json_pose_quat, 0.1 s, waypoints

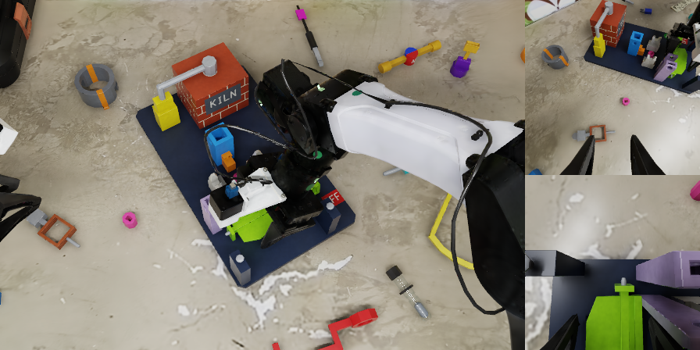R 287 5 33, -27 46 -84, 86 50 0, 66. L 262 267 185, 55 -48 -68, -65 -76 1, 33. Camera 11 17 709, 46 -3 -89, -3 -100 2
{"right": {"position": [0.287, 0.005, 0.033], "rotation": [0.243, -0.478, -0.833, -0.139], "gripper": 0.066}, "left": {"position": [0.262, 0.267, 0.185], "rotation": [0.143, 0.861, -0.313, 0.374], "gripper": 0.033}}

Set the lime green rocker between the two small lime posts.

{"right": {"position": [0.289, -0.012, 0.061], "rotation": [0.237, -0.475, -0.837, -0.133], "gripper": 0.068}, "left": {"rotation": [0.140, 0.862, -0.312, 0.374]}}
